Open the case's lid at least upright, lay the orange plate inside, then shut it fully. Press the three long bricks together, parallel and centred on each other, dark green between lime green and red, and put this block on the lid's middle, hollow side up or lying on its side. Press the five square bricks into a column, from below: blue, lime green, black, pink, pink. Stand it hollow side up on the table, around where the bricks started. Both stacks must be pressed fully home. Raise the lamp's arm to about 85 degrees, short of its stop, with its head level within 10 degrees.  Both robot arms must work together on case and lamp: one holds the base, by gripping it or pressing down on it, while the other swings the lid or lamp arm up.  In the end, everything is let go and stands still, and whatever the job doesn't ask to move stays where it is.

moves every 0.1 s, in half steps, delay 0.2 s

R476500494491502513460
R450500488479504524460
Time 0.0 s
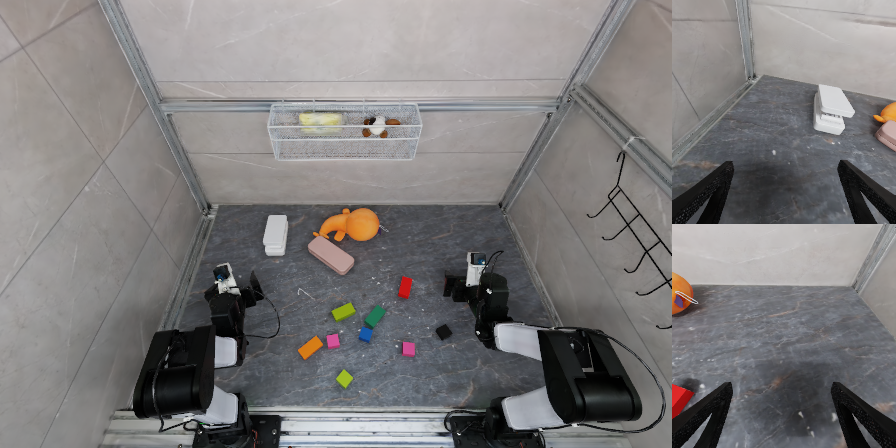C550 R590702374502543590600499499085 L423698369481526595597490522094

R428494485473506533474
R426484485472512538494
R434492481467516541500
R436504472460518541500
R435504471459520541500
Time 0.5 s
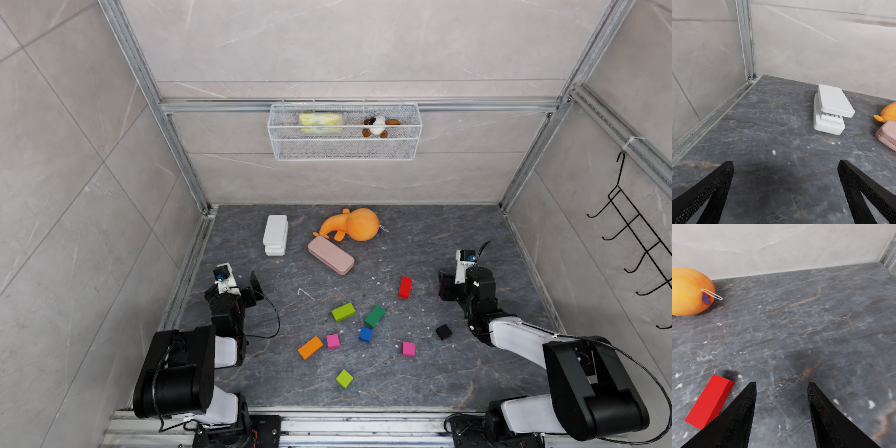C550 R576701372492555583599516498050 L423698369481526595597490522094

R431500470460520539500
R429498470460522537500
R426502469459524535500
R426508469454528530500
R426514467451530526500
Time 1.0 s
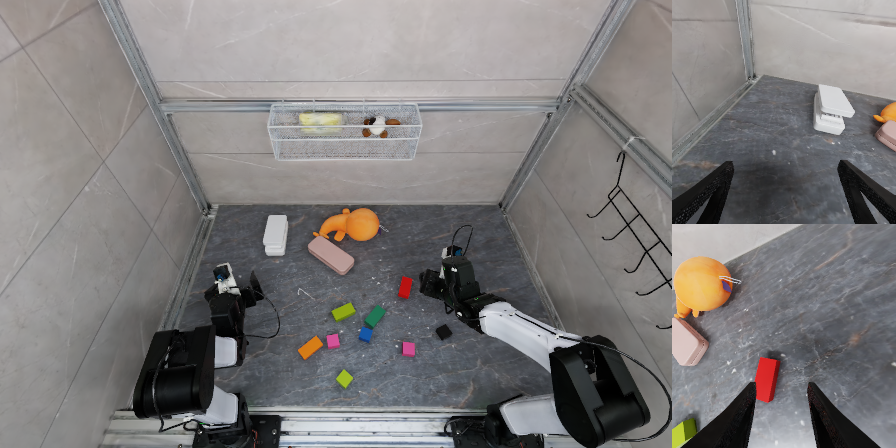C550 R560700369483570569592537485050 L423698369481526595597490522094

R427512464449532521500
R429510464451534518500
R431508461450536514500
R433510461449536512500
R430508457450538508500
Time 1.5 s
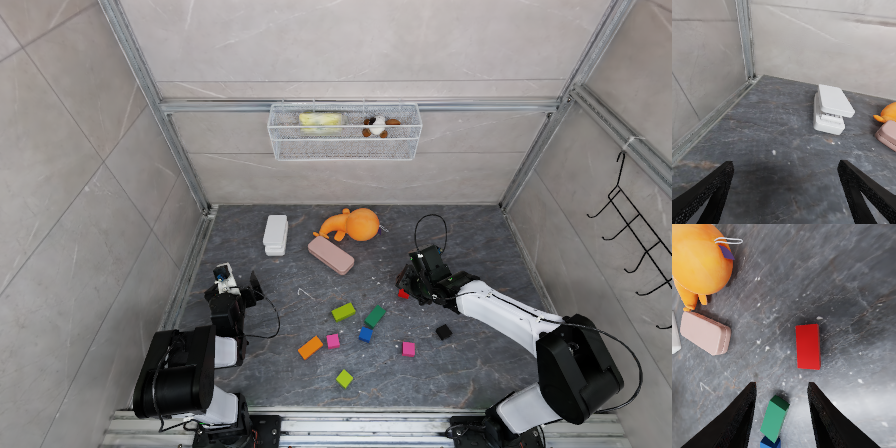C550 R541700364480585549581543459050 L423698369481526595597490522094

R429510455450538506500
R455510459461530501500
R457510459462532497500
R455508458461536493500
R459504469469528493500
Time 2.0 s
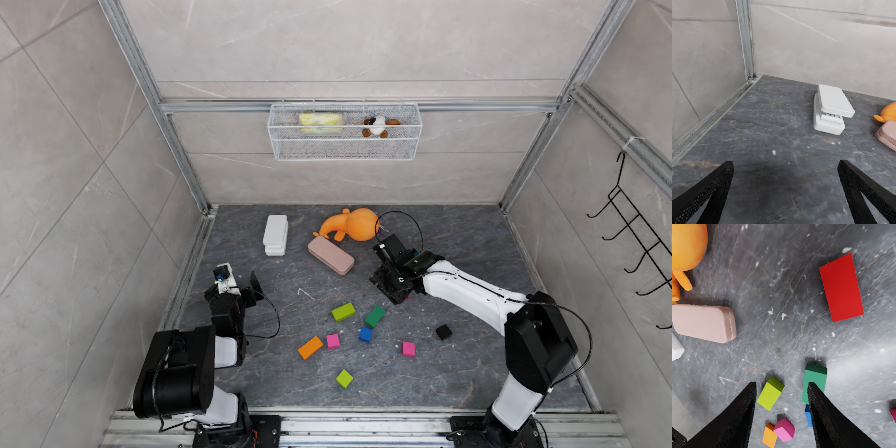C550 R526700360483593531569534436050 L423698369481526595597490522094

R454506462467530490500
R459508457463532484500
R467506467470528485500
R471510458470526485500
R483508455469526483500
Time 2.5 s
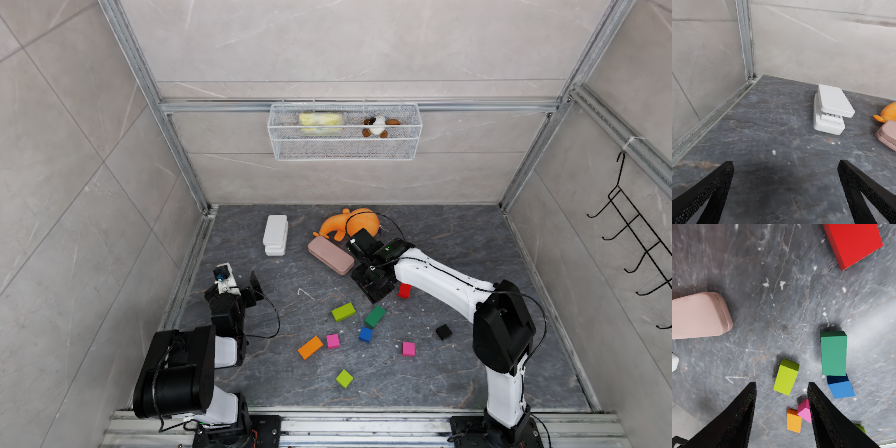C550 R513699359487597520560524423050 L423698369481526595597490522094

R478504462471526482500
R483506463473520484500
R497516462475516483500
R507522463478514485500
R509524469482512486500
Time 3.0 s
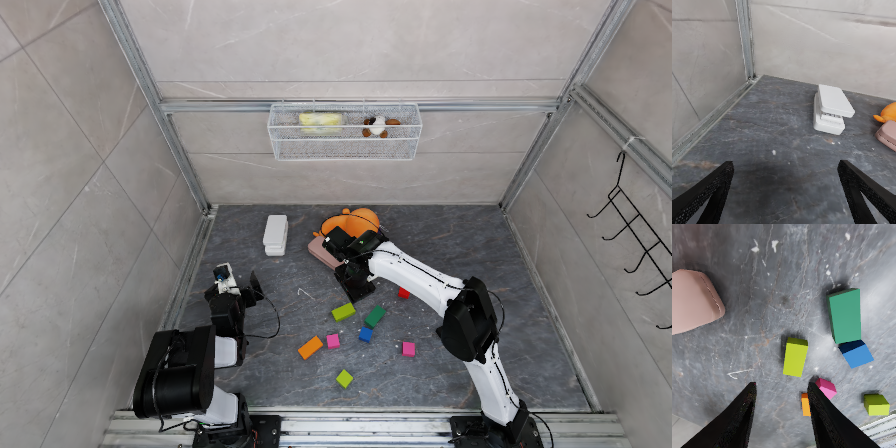C550 R505699355492599510550512415050 L423698369481526595597490522094

R504524474485508487500
R499522478487506489500
R499520478487506491500
R501520477489506490500
R505514478489504490500
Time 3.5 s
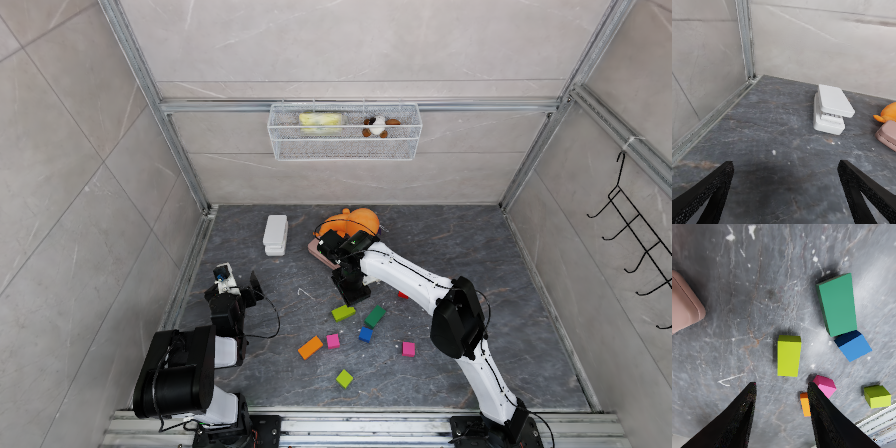C550 R504703353496600504546505411050 L423698369481526595597490522094

R506510482491502490500
R508508484492502492500
R510508483494502491500
R512508483494502491500
R512508483494500491500
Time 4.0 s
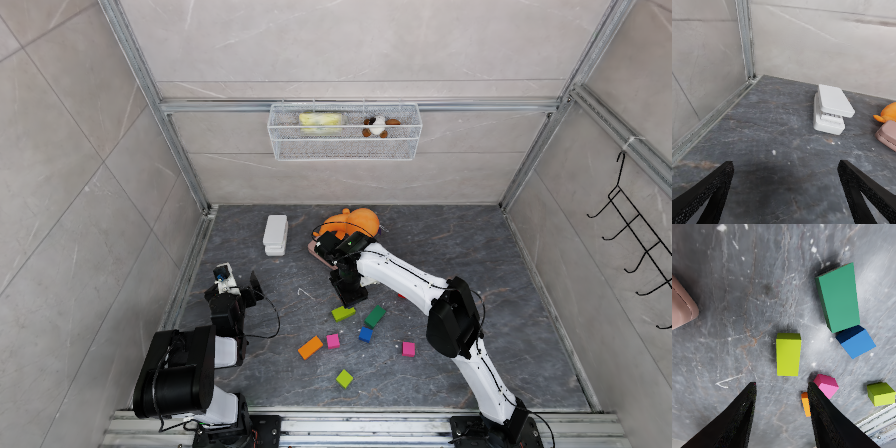C550 R503703353496600503544504411050 L423698369481526595597490522094

R511508485494500491500
R510508489494500493500
R507506494
hold
R499496502
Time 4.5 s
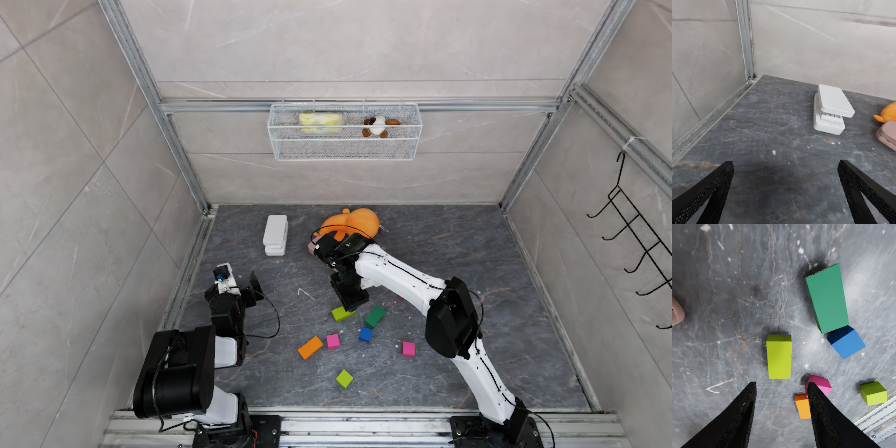C550 R505705351500600499544499410050 L423698369481526595597490522094

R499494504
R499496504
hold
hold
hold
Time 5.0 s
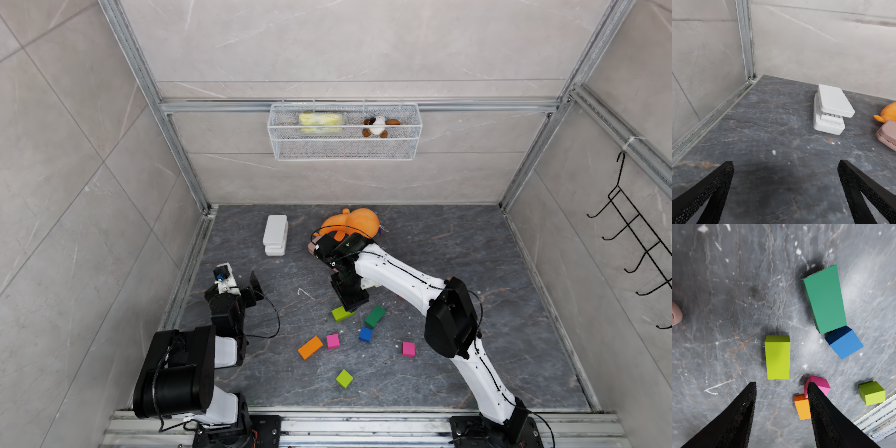C550 R504705351499600500544500410050 L423698369481526595597490522094

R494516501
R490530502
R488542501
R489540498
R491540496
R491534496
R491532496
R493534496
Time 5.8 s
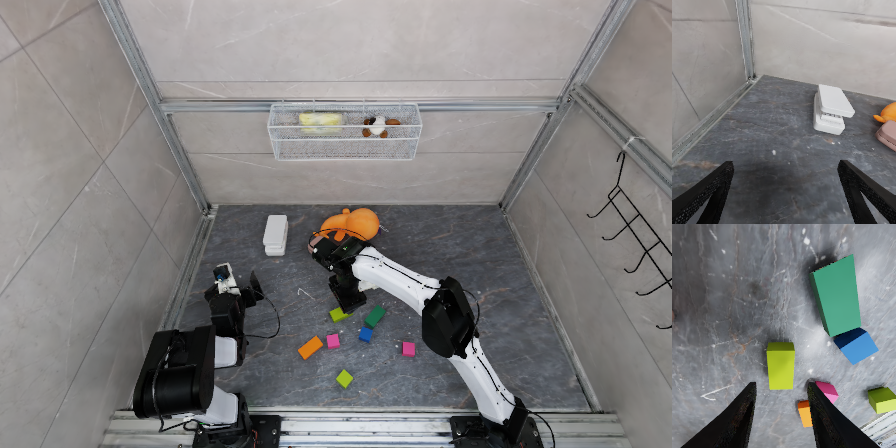C550 R503709351499600500544500410050 L423698369481526595597490522094

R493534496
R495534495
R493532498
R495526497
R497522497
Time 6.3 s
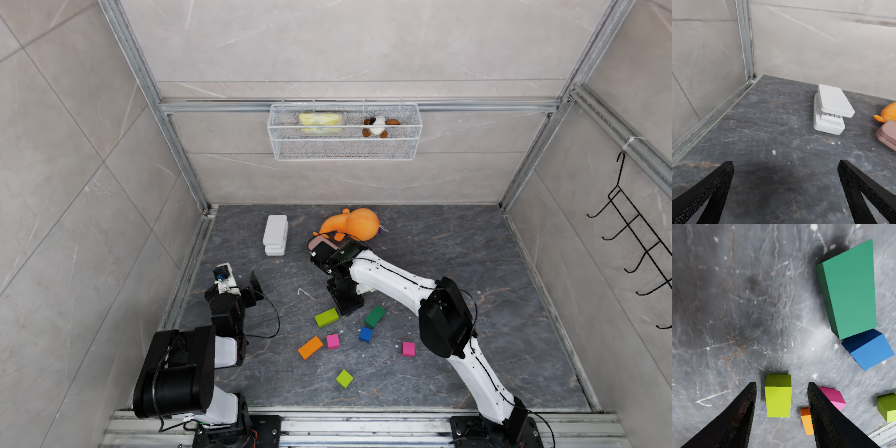C550 R501713351499600500544501410050 L423698369481526595597490522094

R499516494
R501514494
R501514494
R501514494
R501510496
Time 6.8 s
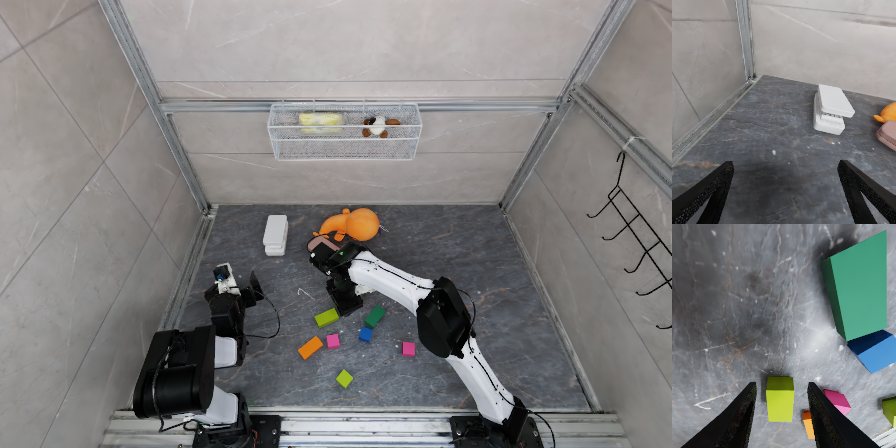C550 R501714351499600500544500410050 L423698369481526595597490522094

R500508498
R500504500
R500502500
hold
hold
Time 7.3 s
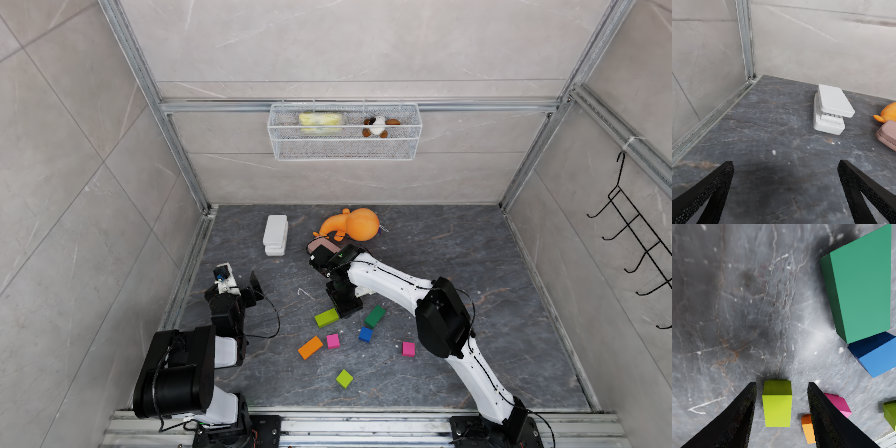C550 R501715351499600500544500410050 L423698369481526595597490522094

hold
R498492499502486500532
R493482496502470500532
R488474495502456500517
R485466496502446500500
R485464497502442500500
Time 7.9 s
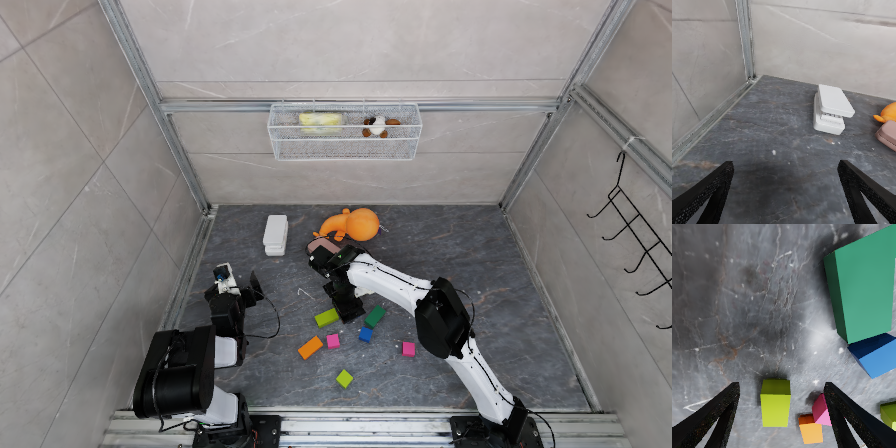C550 R500714350499600500554500416081 L423698369481526595597490522094

R491466496501442498500
R495470495499440496500
R494474493499440496500
R492478494501440498500
R494480491501440498500
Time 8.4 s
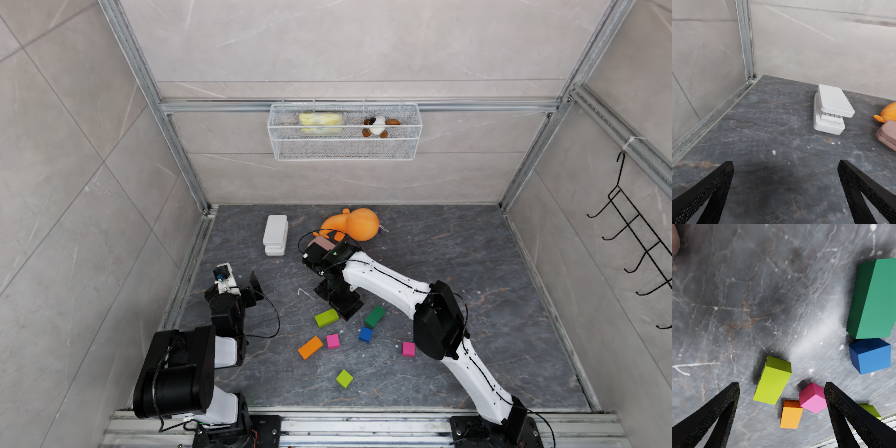C550 R497710350499600500576501435081 L423698369481526595597490522094

R490482494501440498500
R487484497502440500500
R489488498502440500500
R491492496501438498500
R489492497502438500500
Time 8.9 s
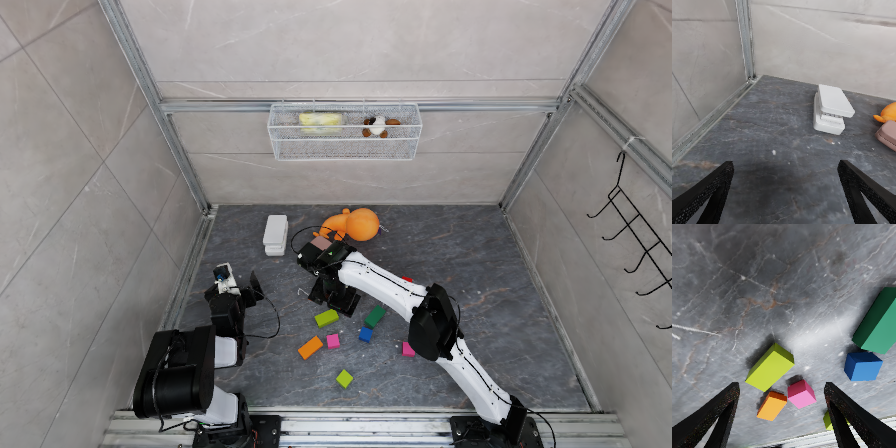C550 R494708348500600499594500467081 L423698369481526595597490522094

R485492497502438500500
R487494497502440500500
R485494499502440501500
R489498498502440501500
R487498499502440501500
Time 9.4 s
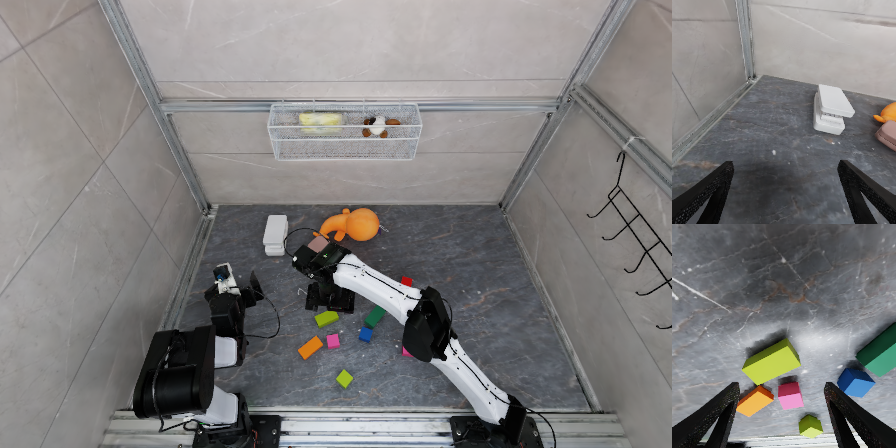C550 R492709347500600499600500497081 L423698369481526595597490522094

R484500500502438501500
R482502500502438501500
R485506499502450501500
R492506500502464501500
R493506504503476503500
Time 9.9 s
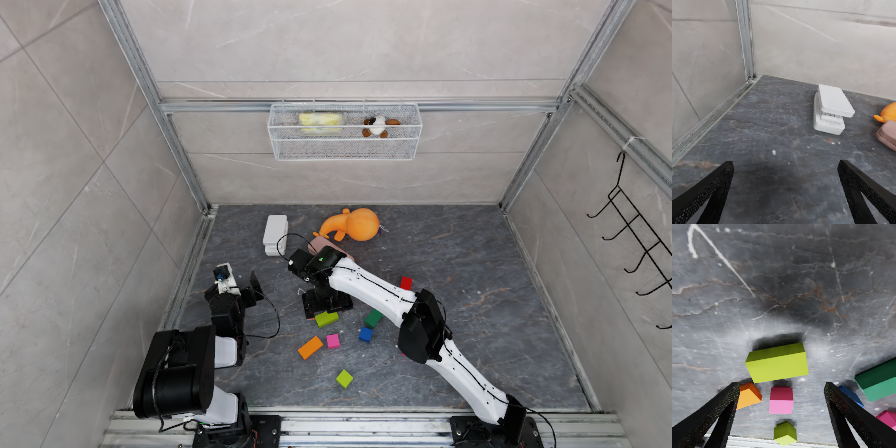C550 R490712345501600499595500531081 L423698369481526595597490522094

R493510506503482503500
R491508506503484505500
R489506507503484505500
R489500507503488505500
R489492507504490507500
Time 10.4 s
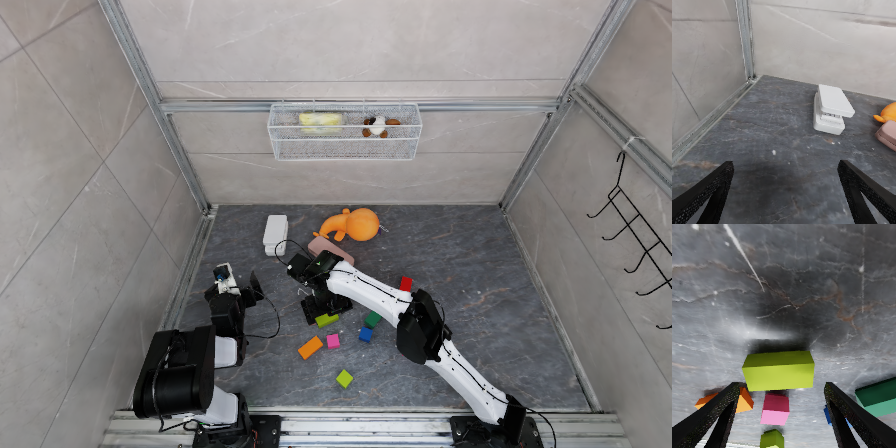C550 R490716345502600498592499539081 L423698369481526595597490522094

R491492506503492505500
R493490504503494505500
R491486504503494505500
R493486504503494505500
R493486504503496505500
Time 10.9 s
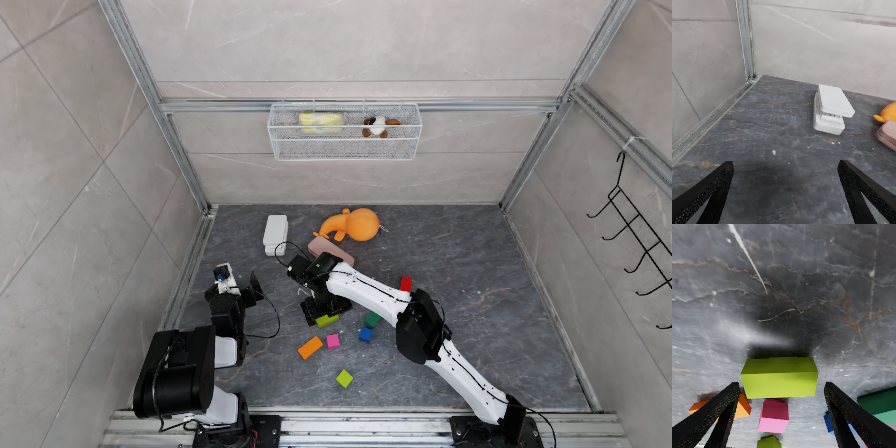C550 R489717345502600498591499541081 L423698369481526595597490522094

R495486503
R497486503
R498484500
R498482500
R498482500
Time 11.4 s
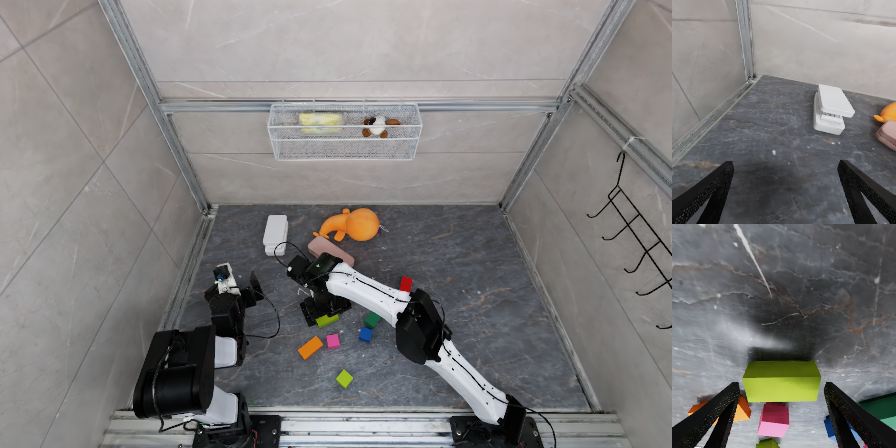C550 R489718346501600499590500543081 L423698369481526595597490522094

R498484500
R498492500
hold
hold
hold
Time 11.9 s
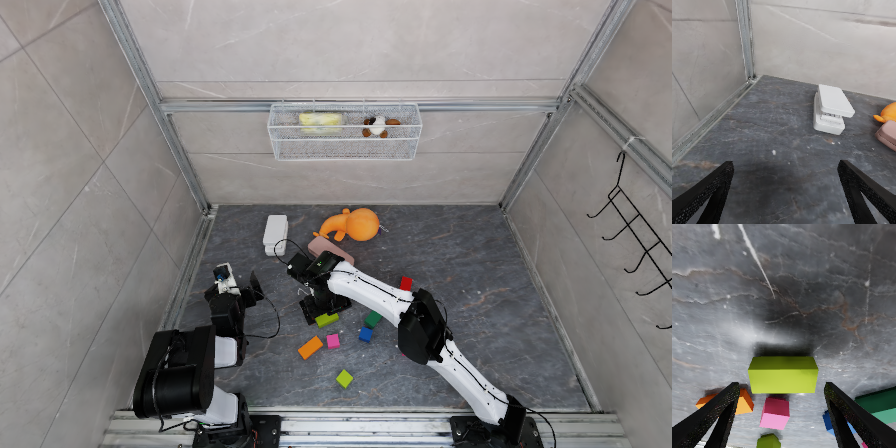C550 R488715346499600500590501543081 L423698369481526595597490522094

R500512500
R502518500
R502524500
R500522500
R497516503
R495514505
R497514503
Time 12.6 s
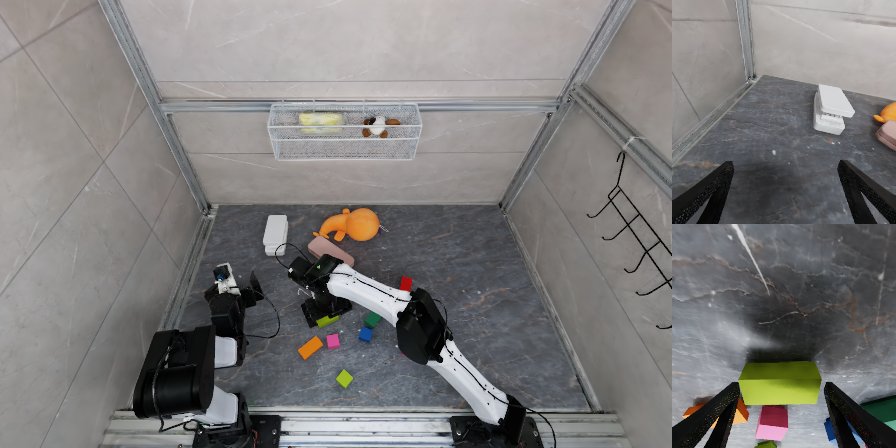C550 R489720345501600499590500543081 L423698369481526595597490522094

R495506505
R497502505
R495496505
R497496503
R499496502
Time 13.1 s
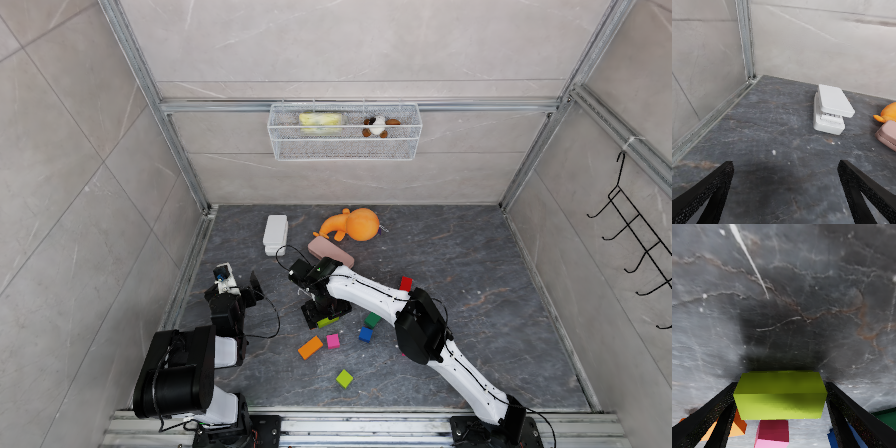C550 R489721346500600500590500543081 L423698369481526595597490522094

R499496502
R499496502
hold
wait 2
R500500500500498500460
R500502500500498498460
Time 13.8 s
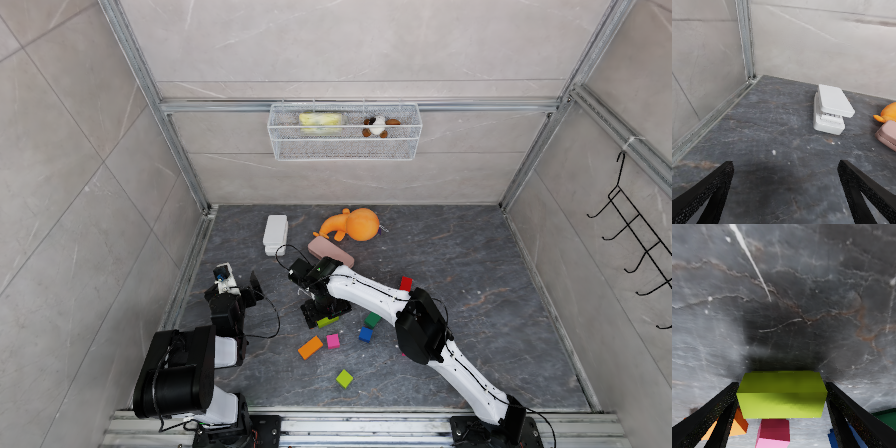C550 R489721346499600500590501543081 L423698369481526595597490522094

R500502500500498498460
R500500500500500500460
R500500500500500500460
R502470500
R502438500
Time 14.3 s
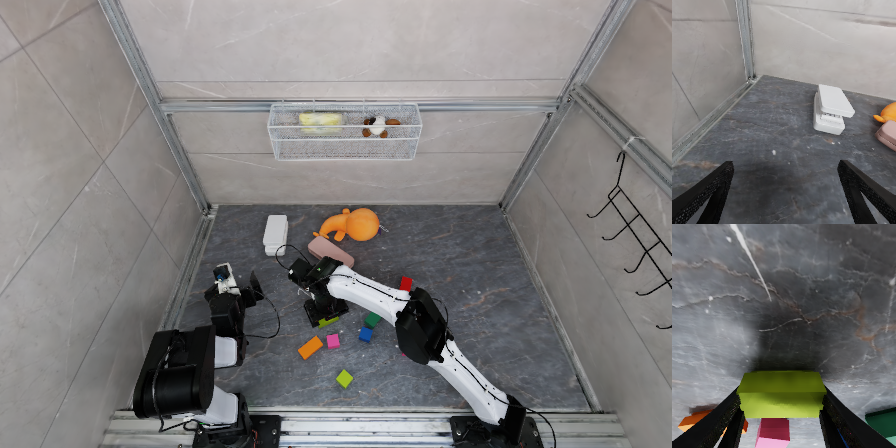C550 R489721346499600500590500543063 L423698369481526595597490522094

R535416502500488500490
R570414499499478496490
R603450491496470491490
R608474503497468495490
R603498508499466496490
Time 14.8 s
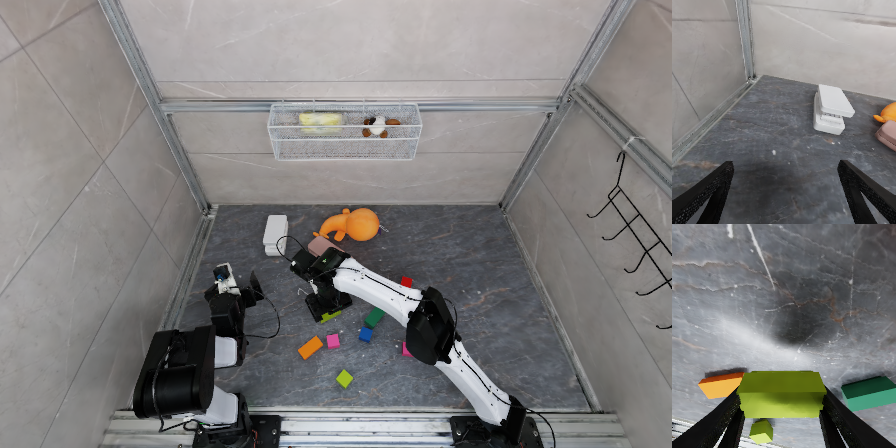C550 R498706345499600500585501552063 L423698369481526595597490522094

R562510510502472500490
R554514511502470501490
R552514512503470503490
R562514508502470501490
R559508512503474503490
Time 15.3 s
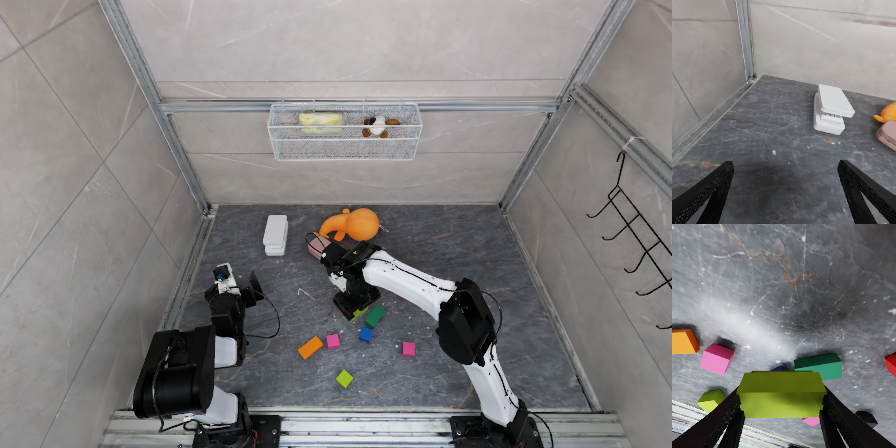C550 R514706345501600498575500566063 L423698369481526595597490522094

R536504514503482503490
R523516509503486503490
R516526506502488501490
R519532502500490500490
R517526504500494500490
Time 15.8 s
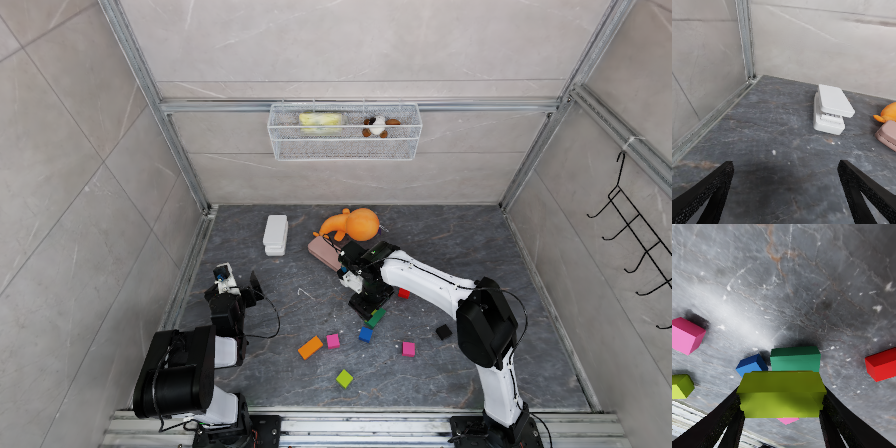C550 R520708346500600499568500573063 L423698369481526595597490522094

R516522506502494501490
R514518507
R515518504
R514518505500496500490
R514516505
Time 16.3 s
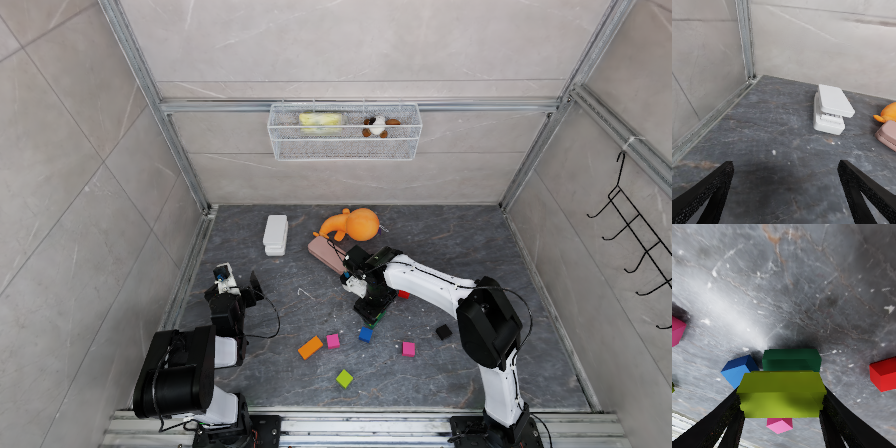C550 R523711346500600500565500576063 L423698369481526595597490522094

R509512504
R509512502
R508512500
R508512498
R510512498
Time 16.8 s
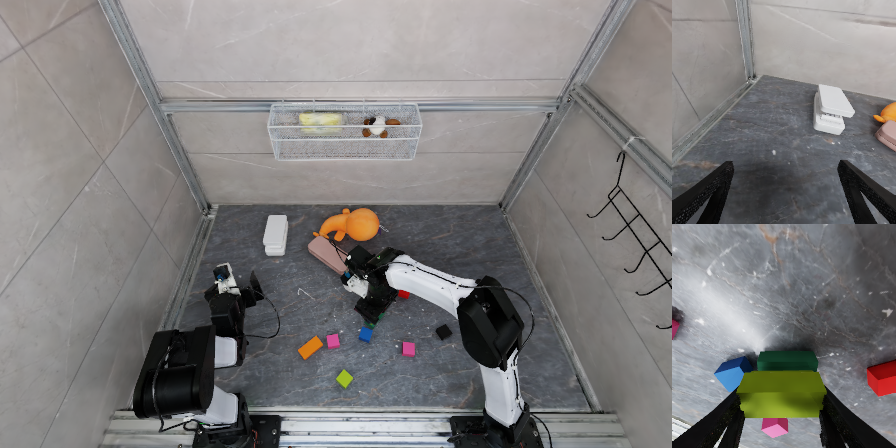C550 R523712347499600500564500577063 L423698369481526595597490522094

R508510498
R504506501
hold
hold
hold
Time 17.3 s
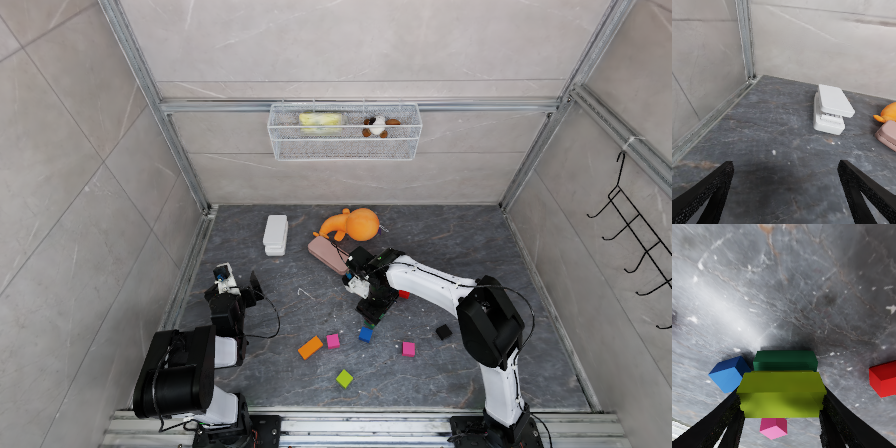C550 R524713346500600500564500577063 L423698369481526595597490522094

hold
R503506503
R505510505500502500490
R505514505
R505516503
R500512502
R498508500
R500508500
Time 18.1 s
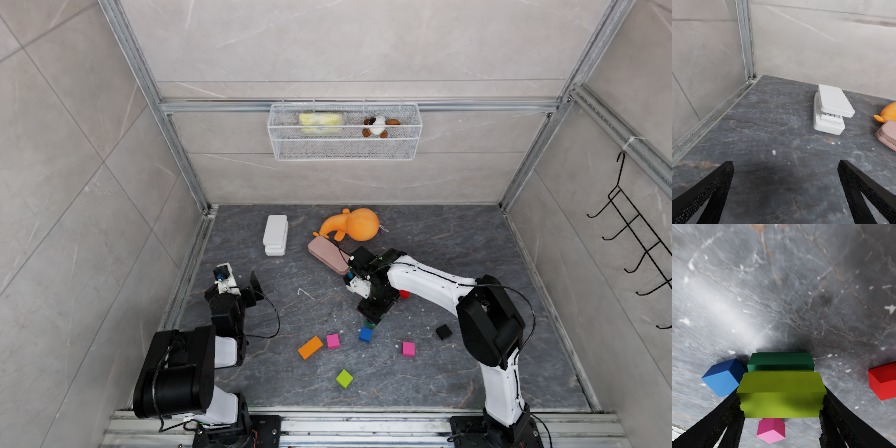C550 R525714347499600500565500576063 L423698369481526595597490522094

R500508498
R501508498
R501508498
R501506498
R500506498
R500506498
R500504500
R500504498
R500504498
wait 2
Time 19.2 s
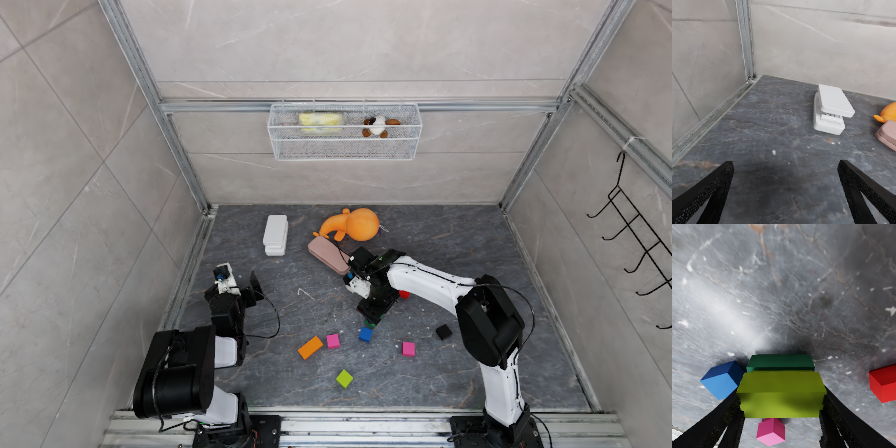C550 R525715347499600500565500576063 L423698369481526595597490522094

hold
R498500499
R497500497
R497498497
hold
hold
hold
hold
R498498499
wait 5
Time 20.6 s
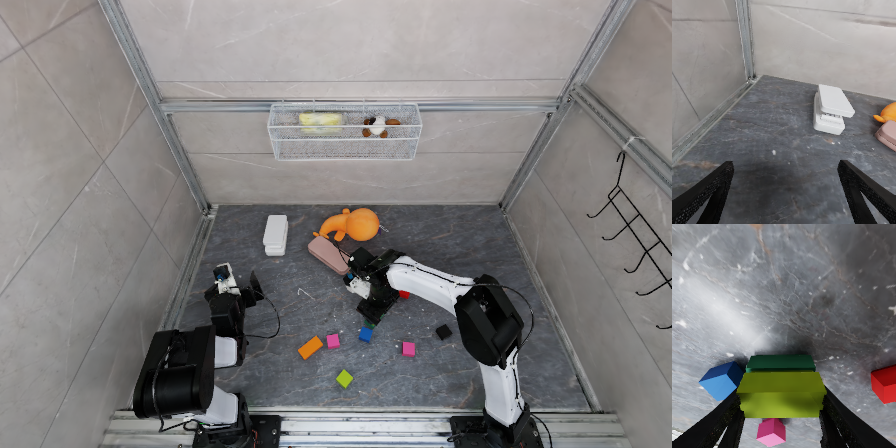C550 R525715347500600500565500576063 L423698369481526595597490522094

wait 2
R498502500
R498504500
R502510500
R503516497498500499490
R505516497
R505516495
R505514497
R505516497
R505516497
R505516497
R505514497
R507514494
R507514494
R507514494
R507514494
R503498497
R499484502500500500490
R497484503
R497484503
R498488507
R500490510
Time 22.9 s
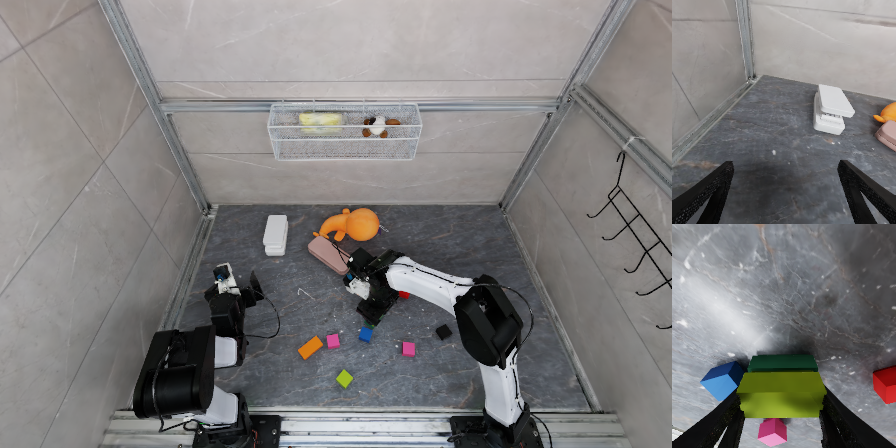C550 R525715347500600499565500576063 L423698369481526595597490522094

R500492508
R498496509
R498496509
R498496509
R498496509
R498496509
R498496509
R498496507
R497496505
R497496505
R497496505
R497496505
R499496502
R500496502
R500496502
R500496502
R500496502
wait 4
